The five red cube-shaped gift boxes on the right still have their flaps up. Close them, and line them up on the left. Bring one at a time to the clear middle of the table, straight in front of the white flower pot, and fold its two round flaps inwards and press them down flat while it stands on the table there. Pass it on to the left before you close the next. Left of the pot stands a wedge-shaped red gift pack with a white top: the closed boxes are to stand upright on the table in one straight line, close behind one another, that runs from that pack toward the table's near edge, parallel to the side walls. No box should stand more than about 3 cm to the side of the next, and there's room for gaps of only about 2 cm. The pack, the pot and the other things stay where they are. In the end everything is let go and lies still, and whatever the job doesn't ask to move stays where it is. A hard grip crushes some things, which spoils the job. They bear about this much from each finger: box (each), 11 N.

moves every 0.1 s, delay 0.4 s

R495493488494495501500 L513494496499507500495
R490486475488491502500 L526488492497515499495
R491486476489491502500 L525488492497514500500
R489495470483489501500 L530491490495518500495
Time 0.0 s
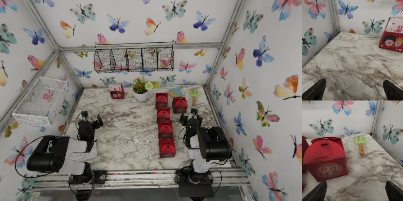C551 R565700376521526594598500478092 L393698373472527592596500529092

R487513467473487501500 L534500489490521501495
R484511460469484500500 L539497487489525501492
R483496458472483500500 L542491487490527501495
R481501455470482499495 L541490489490528502493
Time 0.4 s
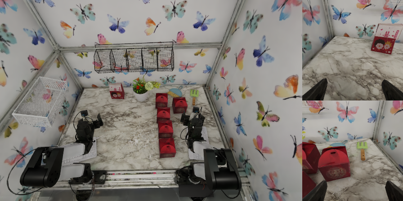C551 R563689371515526595599501484092 L399692371483525595598499518087

R480510451467482499495 L540493488490528502495
R478512447467481498500 L538494486490528502492
R478508445469481498500 L536493486490528502494
R478504445471481497500 L534490486492529503492
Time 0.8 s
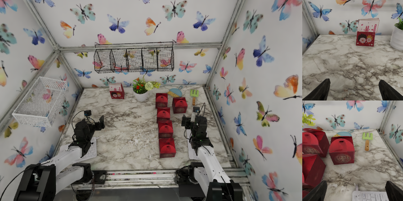C551 R560684361503544590600498498091 L409688368505531595600499495078

R477503444473481496500 L532489486493529503495
R482504457480486497500 L522492489495522502500
R481506456481485496500 L519493489496521502495
R481504454481485496500 L519493490496522502495
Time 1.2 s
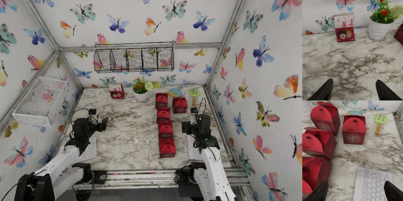C551 R555683349491567574599497514088 L420687365529540587595499469068

R484499463486488496500 L515492492497519502500
R485500462486488495495 L515489492498520502495
R486505458485488493495 L514489491498522502495
R489504464488491494500 L512490492499519501500
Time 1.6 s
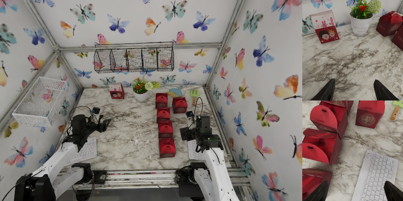C551 R548684335483581556595498532088 L426685362546546576586499448061

R490505464488493493500 L511491492499520501494
R491505466488495493500 L510492491499520501494
R490505468489494492500 L508491493499519502500
R497502478492499494500 L507491493500515501500
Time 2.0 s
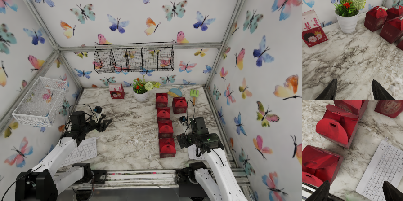C551 R542685326479588543589498546084 L429684361556549567577499436057

R500503483493501494500 L506492492500513500495
R500503486494502495500 L504494493499512500495
R498503486495500495500 L503493495499511500500
R499502487495500495500 L503492496499510500500
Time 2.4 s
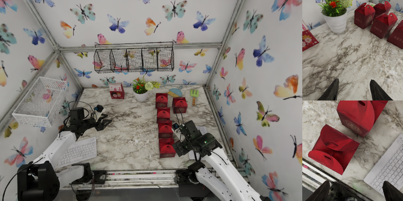C551 R537687317480593531582498557084 L431683360564552556566500425051

R500502489496501496500 L503493495500508500500
R501502491496501496500 L503493495500508499500
R501501491497501496500 L502493495500507499500
R501502491497500496500 L502492497499507499500
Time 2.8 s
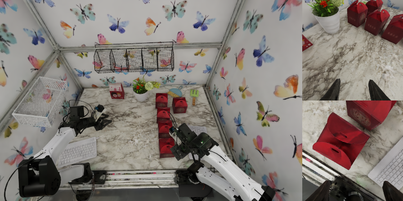C551 R535689313483595526581498559084 L431683360568554550559500419047

R501502491497500496500 L502492497500506499500
R503501494498501497500 L502492497500505498500
R504500496498502497500 L502493496500503498500
R505500497499502497500 L502492497500503497500
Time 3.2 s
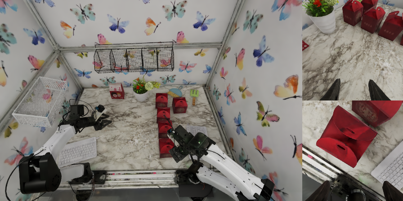C551 R533690310485596523580499561084 L431683359570555545554500416047

R505500498499501497500 L502492498500502497500
R505499498499501497500 L501493499
R506499498499501497500 L501496499
R505499498 L501498500
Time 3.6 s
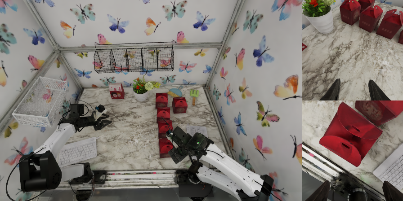C551 R533691310485596522580499560084 L432683358571556543552500415047

R503498499
R501497500
R500498501
R499498501
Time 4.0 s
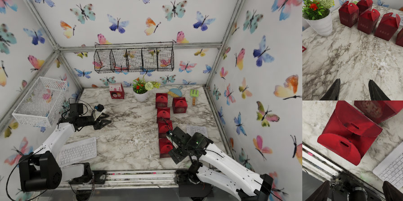C551 R534691309487597521580498560084 L432681358573554542551499414047

hold
hold
hold
hold
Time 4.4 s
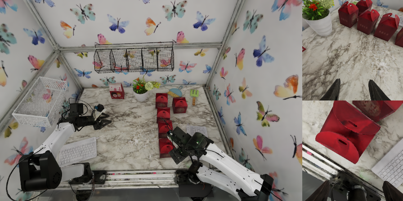C551 R534690309488597521581497559084 L432681358573554542551499414047

R495515501502499503500
R491529502504499505500
R489538502505500506500
R487541503506501507500
R484540506508502509500
R486529507507502508500
R484521512506502507500
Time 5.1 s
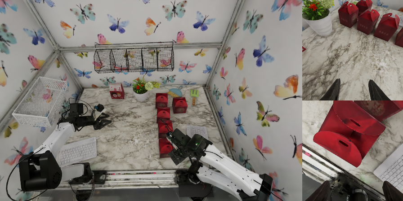C551 R533699308486597522579498561084 L432681358573554542551499414047

R481516518506503507500
R480516520504502505500
R480514522503502503500
R473508522504506504500
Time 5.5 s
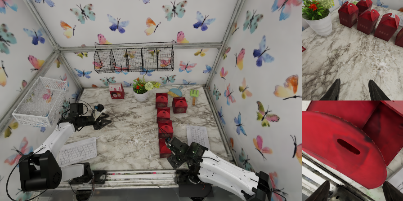C551 R531708308482595526580499561084 L432681358573554542551499414047

R468505520505509505500
R459500518508512506500
R452495519510514508500
R457493518509514509500
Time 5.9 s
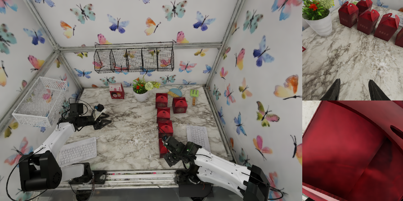C551 R526712313482595527581498559084 L432681358573554542551499414047

R458493519509514509500
R458493519509513508500
R460495517509510507500
R459495519508508507500
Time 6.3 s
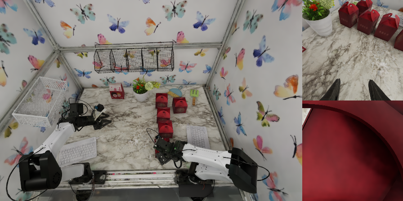C551 R514715316485594532585496553084 L432681358573554542551499414047

R459495520508506507500
R462495519507504506500
R463496524507499506500
R465496529507494505500
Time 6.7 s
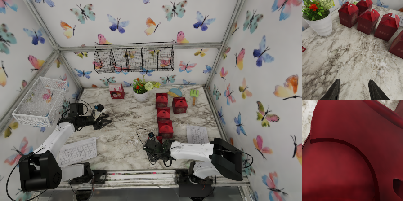C551 R503714320485591539589496545084 L432681358573554543551499414047

R469497528506493504500
R474497536506491504500
R479497540505490503500
R483497538504490503500
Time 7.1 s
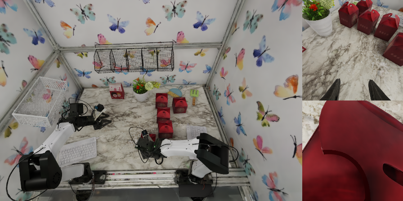C551 R490714326481588543589497545084 L432681358573554543551499414047

R484497539503492503500
R484498539503493503500
R486499537502494503500
R488499539502495503500 L510501505498506503500
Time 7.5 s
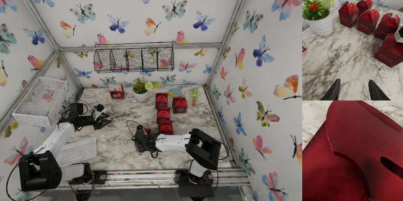C551 R485714338478586546587496550084 L432681358573554543551499414047

R489499540501495503500 L521501511497511507500
R490499532501495502500 L520502510497511507500
R491500529501494502500 L523505508496513508500
R492500526501494502500 L524508507495514510500
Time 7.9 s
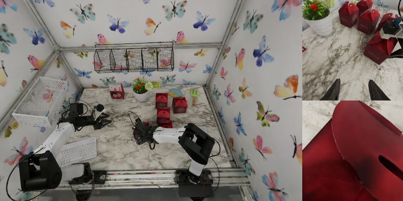C551 R483714348476585546586496551084 L432681359573554542551499414047

R493501527501494502500 L528509510494517512500
R494500527501495502500 L531510508494518513500
R500500506501495502500 L528511506495518514500
R505500488500496502500 L526512504495518515500
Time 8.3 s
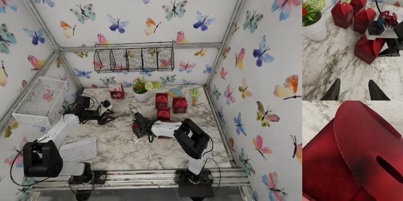C551 R481713358475585546584496553084 L440680365574560531539500408047

R509489475501497502500 L522512502495518515500
R510474471502499504500 L520513500495518515500
R504469478504499505500 L511512496495514512500
R504474476506503505500 L509512493495513511500
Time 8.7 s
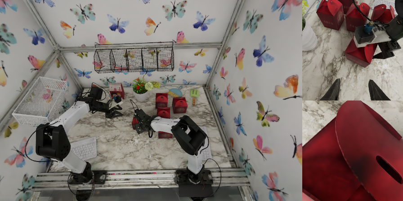C551 R482714363474585546583496555084 L452681372570569516520502402047

R507487473506505504500 L507511493495512510500
R508495471505506503500 L508510494495512510500
R506493481506506504500 L506510493495510508500
R503492488507508505500 L501509489495507506500
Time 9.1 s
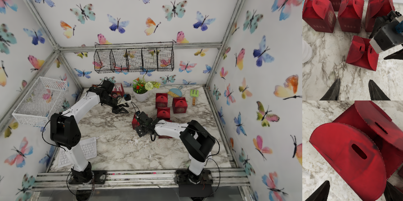C551 R483706356470582548582497557084 L460683375564577505504503400047

R502495491508508505500 L497508488495504504500
R501497490507507505500 L496506489495503503500
R501497493507506505500 L497505491496502502500
R501495495507506506500 L497505492496502502500
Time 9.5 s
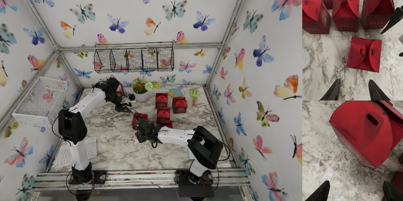C551 R485705346471580552584496554084 L463684377559581500495503400047

R501494496506505506500 L498506493496501502500
R501495495506505506500 L498505494497501502500
R501495495506505505500 L499504496
R501496497505504505500 L500502497
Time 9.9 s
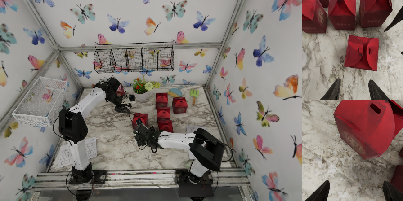C551 R485706342472577557586494550084 L462684376557582498494502400047

R501495500504503504500 L500502498
R502495502503503504500
R501495502503502503500
R501496501503502503500
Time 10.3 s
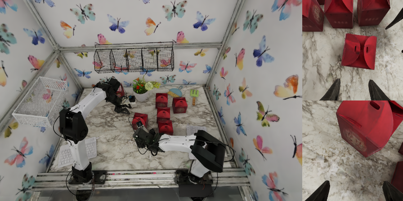C551 R484706340472575560587494548084 L462685375556583496493500400047

R501496501503501503500
R501496501502501503500
R500497501
hold
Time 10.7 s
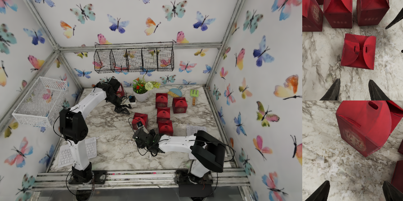C551 R485706340472574561588494547084 L462685374556583496493500400047

hold
hold
R501502500
hold
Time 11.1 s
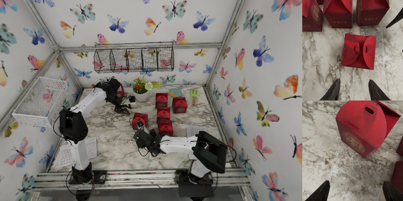C551 R484704340471572563589496546084 L462685374556583495493499400047

hold
L515502497
L529505492
L540505489
L542503490
L529500497500497499500
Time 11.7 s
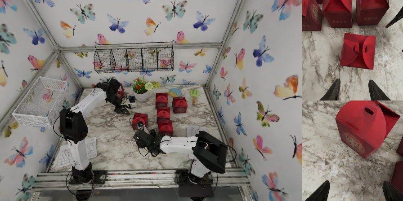C551 R485704340471572563589496546084 L462685374556583495493499400047

L516510502500496499491
L507518505500495499492
L504523506500496500500
L504516506501497499500
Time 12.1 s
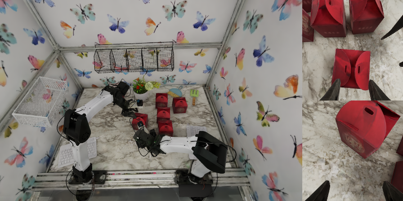C551 R485704340471572563589496546084 L476687368555583492488499401047

L504511508502498499490
L502510507502498499490
L502510506501498499495
L501510505501498499491
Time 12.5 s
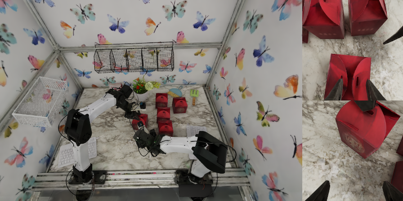C551 R485704340471572563589496546084 L477694368555583493491497400037

L501509505501499499491
L501509504501499499495
L501509504
L501507504
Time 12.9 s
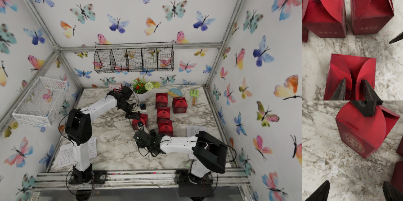C551 R485704340471572563589496546084 L477697368556583494492498400026

L501504504
L501502504
L501501503
L500501503
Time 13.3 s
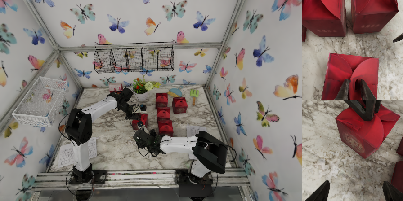C551 R485704340471572563589496546084 L477699368556583494492498400021

L500501502
hold
hold
hold
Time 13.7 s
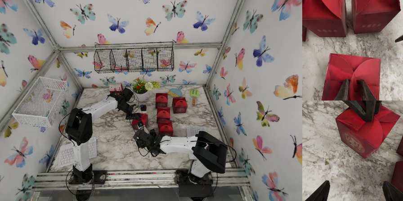C551 R485704340471572563589496546084 L477700369556583495492499400021

hold
L496486498
L491472496499499500500
L490465495
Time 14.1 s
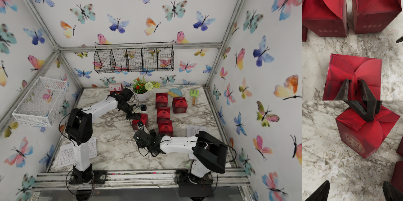C551 R485704340471572563589496546084 L478700369556582495492500400021

L481459492501496498513
L471456489503493496513
L467456486503492495507
L464460483502489494508
L465466482501488493507
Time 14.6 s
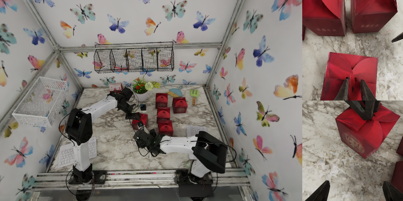C551 R485704340471572563589496546084 L476697368555583493493496400027

L468472482500488493500
R499506513499500498500 L470471484502487492506
R497511525498501496500 L473472486503488491506
R495513532497501496500 L475474487503489492500
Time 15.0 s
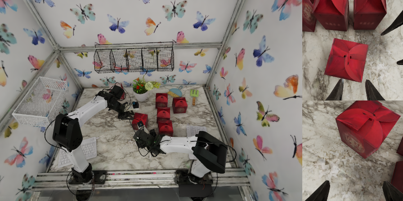C551 R485705340471572563589496546084 L464688364557582501505498400040

R491503529 L483476492504492493500
R489496524 L493481496504495494500
R490495521502498502500 L499486497503498495500
R491496521 L501488499503499496500
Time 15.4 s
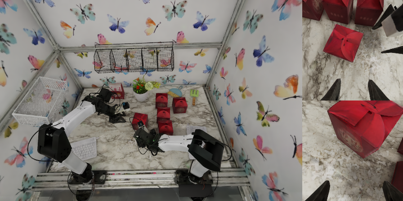C551 R486711345477576560589492544084 L453683359560580509519497402046

R492496520 L501487499503500496500
R492495518502499502500 L501487499503500496500
R492494516 L501487499503500496500
R492494516501499502500 L501488499503500497500
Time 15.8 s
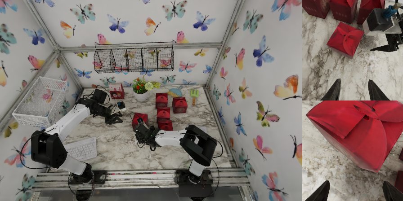C551 R485713350477577559589492545084 L451682358561578512523497403046

R493494515 L501492500502501498500
R493494516 L500496500
R494494512
R494493510
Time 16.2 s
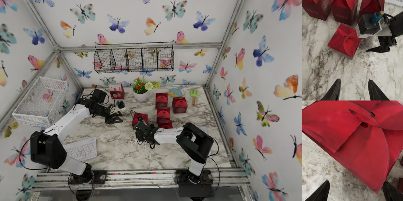C551 R485714354477578559589492545084 L451679358563577514523498403046

R494492508
R494491508
R494492508
R494492508
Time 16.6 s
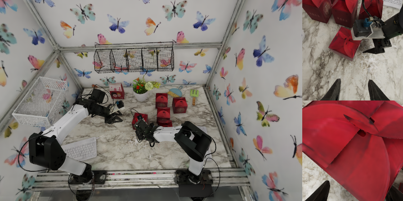C551 R484715356477578558589492545084 L451679358564576514523498403046

R495493507
R498496504
hold
hold
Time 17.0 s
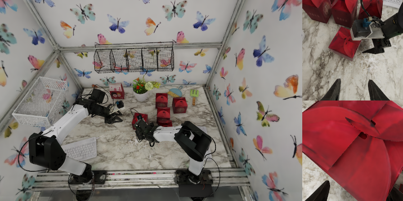C551 R484714357476577559589493546084 L451678358564576514523499403046

hold
hold
hold
hold
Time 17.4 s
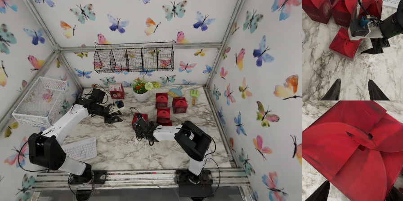C551 R483713358476577559589493546084 L451678358564576514523499403046

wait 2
R495500506
R490499513500501499500
R484499519
R483500520500501500500
R481502523500499500500
R478504526500498500500
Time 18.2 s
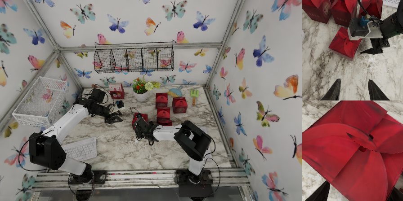C551 R480713360475576560589494545084 L451678358564576513523498403046

R484503518
R483502520500496500500
R481502523501494500500
R481501524501494500500
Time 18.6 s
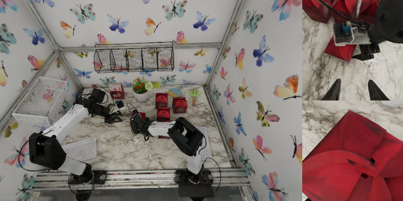C551 R473713369474575561589495545084 L451678358564576513523498403046

R479503525501493501500
R477502526501492501500
R478501524502493502500
R477501525502492502500
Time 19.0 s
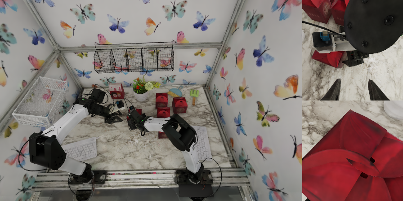C551 R468713377471574561588495548084 L451678358564576513523498403046

R475502526502491502500
R476501524502492502500
R475502524502492503500
R474503523502491503500
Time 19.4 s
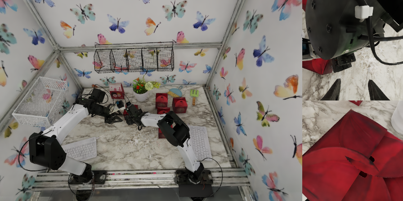C551 R461713385466572561585496553084 L451678358564576513523498403046

R476502521502492503500
R474504521503492503500
R472504522503492503500
R474504519502492503500
